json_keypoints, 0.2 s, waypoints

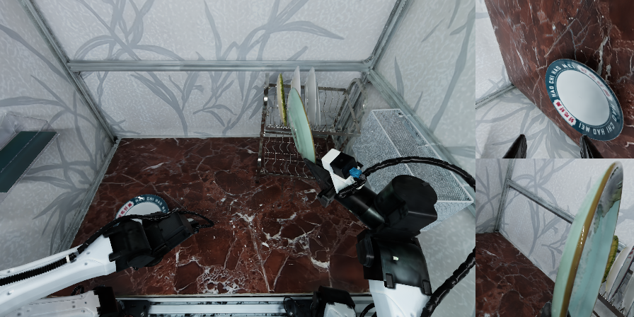R 254 -223 422, 79 62 1, 57 -73 37, 6. L 225 183 162, 69 25 -67, -70 -1 -72, 40. Camera -49 -59 799, 64 0 -77, 0 -100 0
{"right": {"points": [159.5, -296.9, 421.0, 246.6, -213.4, 417.0, 261.7, -232.7, 426.9]}, "left": {"points": [142.2, 152.8, 243.5, 204.6, 182.8, 141.0, 246.2, 183.3, 183.9]}}

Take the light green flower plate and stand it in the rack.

{"right": {"points": [142.7, -325.5, 448.5, 247.2, -265.9, 442.7, 255.6, -283.7, 446.1]}, "left": {"points": [124.2, 160.9, 191.8, 194.3, 204.8, 100.0, 227.3, 213.8, 148.8]}}
